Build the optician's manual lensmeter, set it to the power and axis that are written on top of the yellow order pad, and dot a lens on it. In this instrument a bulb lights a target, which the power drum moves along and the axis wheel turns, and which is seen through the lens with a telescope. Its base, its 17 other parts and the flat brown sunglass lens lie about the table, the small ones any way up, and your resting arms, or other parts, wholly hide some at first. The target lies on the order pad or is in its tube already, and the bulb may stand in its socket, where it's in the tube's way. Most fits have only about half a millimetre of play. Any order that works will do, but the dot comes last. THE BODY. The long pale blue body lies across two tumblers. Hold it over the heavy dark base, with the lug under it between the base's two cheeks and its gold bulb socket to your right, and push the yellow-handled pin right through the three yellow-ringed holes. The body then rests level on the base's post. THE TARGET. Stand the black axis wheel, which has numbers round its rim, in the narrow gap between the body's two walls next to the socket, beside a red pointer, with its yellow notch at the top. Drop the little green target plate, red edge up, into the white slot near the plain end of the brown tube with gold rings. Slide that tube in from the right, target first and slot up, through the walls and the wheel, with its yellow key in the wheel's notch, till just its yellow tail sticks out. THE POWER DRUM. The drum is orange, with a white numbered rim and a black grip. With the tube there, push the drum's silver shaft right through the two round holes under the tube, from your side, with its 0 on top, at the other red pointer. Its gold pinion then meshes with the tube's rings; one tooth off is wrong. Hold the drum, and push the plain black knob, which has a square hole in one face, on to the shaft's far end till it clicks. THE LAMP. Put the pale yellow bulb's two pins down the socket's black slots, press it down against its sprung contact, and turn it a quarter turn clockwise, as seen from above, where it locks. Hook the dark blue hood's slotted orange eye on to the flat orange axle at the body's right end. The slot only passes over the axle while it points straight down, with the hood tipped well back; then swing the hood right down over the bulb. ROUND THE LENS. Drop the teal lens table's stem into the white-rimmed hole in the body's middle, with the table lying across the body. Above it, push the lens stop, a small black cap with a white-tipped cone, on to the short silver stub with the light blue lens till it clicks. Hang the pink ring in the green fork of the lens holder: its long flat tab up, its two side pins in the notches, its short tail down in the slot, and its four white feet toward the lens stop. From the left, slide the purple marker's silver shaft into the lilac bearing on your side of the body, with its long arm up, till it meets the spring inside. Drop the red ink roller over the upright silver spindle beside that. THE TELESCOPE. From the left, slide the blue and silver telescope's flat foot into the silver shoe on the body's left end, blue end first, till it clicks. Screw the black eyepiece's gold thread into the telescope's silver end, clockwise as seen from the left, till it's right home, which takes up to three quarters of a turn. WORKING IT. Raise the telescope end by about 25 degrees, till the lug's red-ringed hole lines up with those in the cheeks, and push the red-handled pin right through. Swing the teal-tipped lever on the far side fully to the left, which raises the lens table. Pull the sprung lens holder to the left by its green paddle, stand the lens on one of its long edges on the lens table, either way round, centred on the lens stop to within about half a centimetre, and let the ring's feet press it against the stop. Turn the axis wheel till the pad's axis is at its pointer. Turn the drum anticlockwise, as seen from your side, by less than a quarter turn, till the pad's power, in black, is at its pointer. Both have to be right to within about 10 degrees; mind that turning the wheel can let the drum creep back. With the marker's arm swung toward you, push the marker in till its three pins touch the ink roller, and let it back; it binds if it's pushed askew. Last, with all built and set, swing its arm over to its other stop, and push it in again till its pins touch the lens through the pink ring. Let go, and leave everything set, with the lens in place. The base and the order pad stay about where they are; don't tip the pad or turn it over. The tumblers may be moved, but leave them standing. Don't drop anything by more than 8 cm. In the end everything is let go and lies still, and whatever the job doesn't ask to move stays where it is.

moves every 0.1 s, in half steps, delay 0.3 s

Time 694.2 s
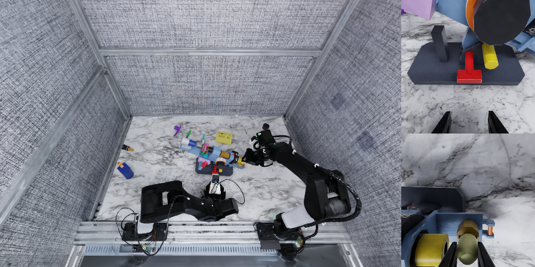C550 R560696366461588528590543492021 L520707340508542590600497492040

R505500494472556501490
R505500494470558502490
R506500492470558502490
R506500492470558502490
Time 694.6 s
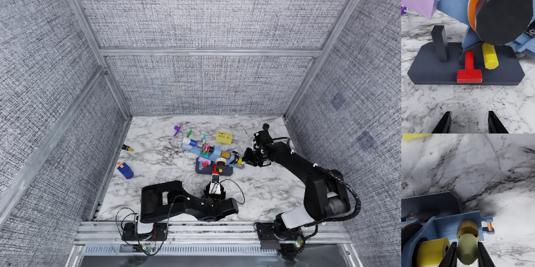C550 R560697366467590528587541471021 L520707340508542590600497492040

R506500489468558501490
R506502489468558501490
R504502488468558501490
R505500487468558501490
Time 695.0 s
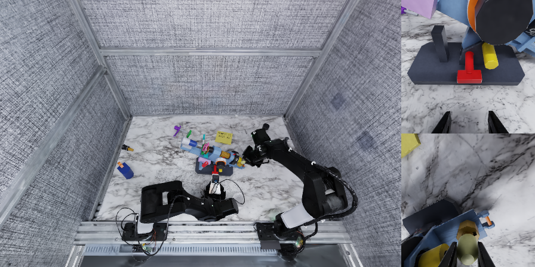C550 R560697366472593525574537445021 L520707340508542590600497492040

R503500486468558501490
R503498486470558502490
R503498486469558504490
R502496488469558504490
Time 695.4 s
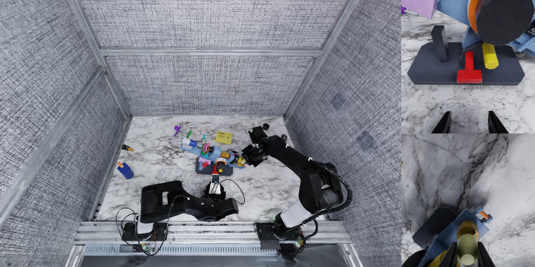C550 R560697366477595520555529422021 L520707340508542590600497492040

R502496488469558504490
R504496488469558504490
R504496488469558504490
R504496488469558504490
